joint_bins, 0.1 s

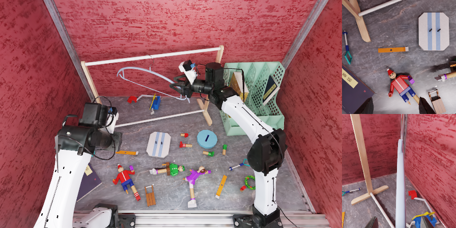R joints 25 120 118 -11 -41 -12, 498 46 358, 40 90 -19, 92 -40 5, 43. L joints -6 64 84 -81 0 2, 234 280 293, 48 -6 -88, -14 -99 -1, 50. Camera -119 73 890, 63 -1 -77, 0 -100 2

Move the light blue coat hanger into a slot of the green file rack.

128 127 126 131 128 129 119 128 128 128 128 128 128 140
